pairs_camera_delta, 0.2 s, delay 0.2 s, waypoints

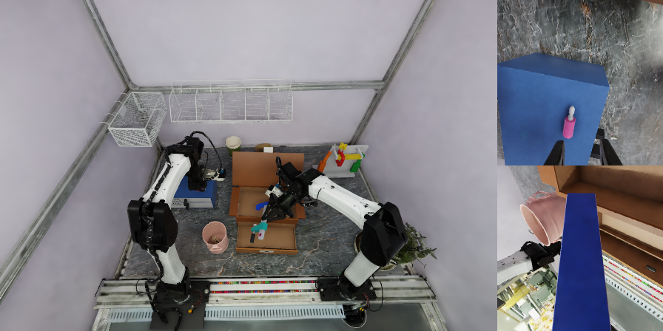R 64 197 757, -69 66 29, 71 54 46, 12. L -199 89 863, 6 53 84, 17 83 -53, 28. Camera 888, -1 -63 -77

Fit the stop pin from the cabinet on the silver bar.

R: position x=+0 y=+1 z=+0 rotation rx=-0.1 ry=+0.3 rz=-0.1 grip=-11 | L: position x=-26 y=-6 z=+20 rotation rx=-6.2 ry=+4.3 rz=+10.6 grip=+1
